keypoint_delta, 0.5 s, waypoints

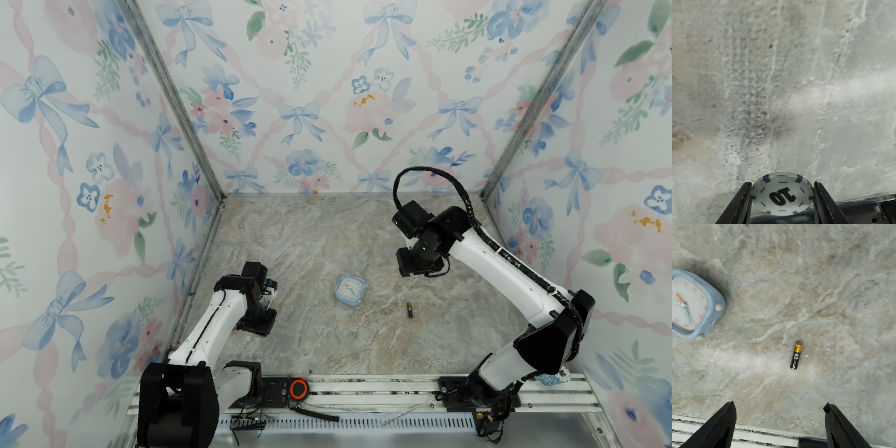R 204 663 382, -2 98 19, 99 -1 16, 54. L -220 814 274, 0 100 -2, 96 0 -27, 39. Camera 875, 0 77 63, 100 0 0

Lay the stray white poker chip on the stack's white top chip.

R500500500504500500495500499 L583498510499501510505501497
